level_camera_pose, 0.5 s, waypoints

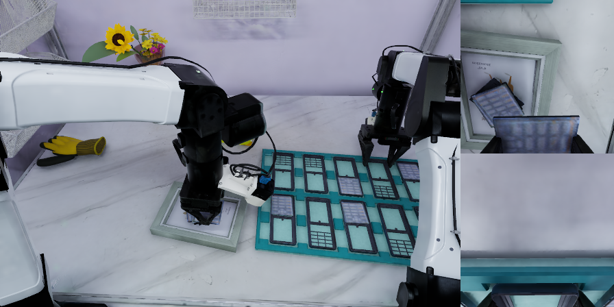R 369 536 535, -5 95 -31, 99 0 -14, 53. L -52 448 333, -2 100 0, -14 0 -99, 51. Camera 558, -2 68 73, 100 2 0
R592634384495595469599500486053 L487612333498600500486500401051

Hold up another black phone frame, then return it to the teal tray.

R592631384495595469599500486040 L496611321498600499473498404047
